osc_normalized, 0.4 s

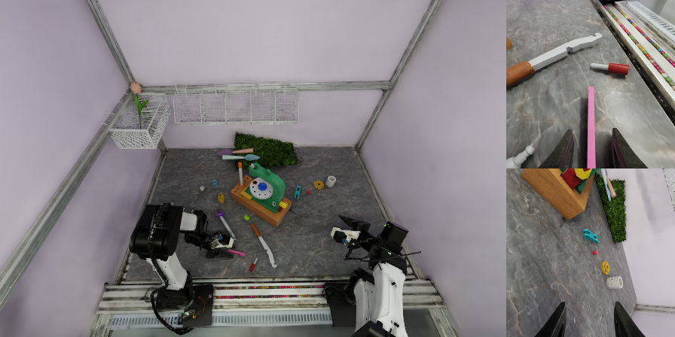R 220 -284 129, 78 46 -42, 57 -25 78, 42. L 157 145 18, -21 -84 -50, -97 25 0, 34. Camera -113 59 888, 63 -1 -78, -2 -100 0

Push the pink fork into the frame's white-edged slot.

[-0.001, -0.002, 0.000, 0.000, 0.000, 0.000, 0.07, -0.001, 0.000, 0.000, 0.000, 0.000, 0.000, 0.26]
